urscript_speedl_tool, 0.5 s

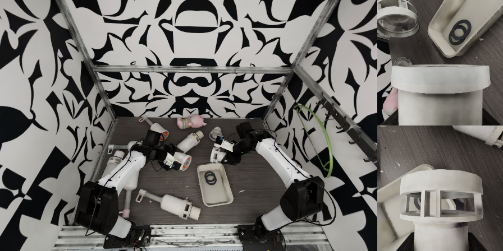R 211 725 410, -46 88 10, 35 8 93, 51. L -27 732 404, 75 63 18, -38 65 -66, 72. Camera 900, 3 76 65, 100 -4 0

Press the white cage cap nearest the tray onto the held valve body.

speedl(in_tool([0.059, -0.112, -0.001, -0.09, -0.22, 0.13]), a=5) # right
rq_move(144) # right
speedl(in_tool([0.000, 0.000, 0.000, 0.00, 0.00, 0.00]), a=5) # left
rq_move(88) # left
